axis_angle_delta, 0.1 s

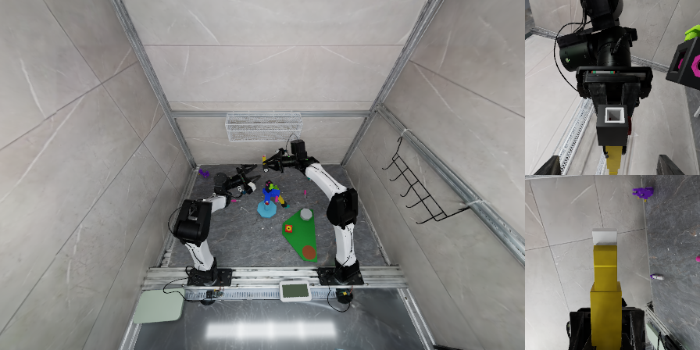R 476 39 298, 14 95 -27, -16 -25 -96, 17. L 416 90 300, 37 -91 18, -15 -25 -96, 67. Camera -122 65 910, 65 -1 -76, -1 -100 0

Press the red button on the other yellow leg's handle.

right rotation: -0.49 -0.42 -0.77 0.1; gripper: 0.0
left position: 0.4 -0.9 0.2; rotation: -0.04 1.00 0.05 0.3; gripper: 6.8
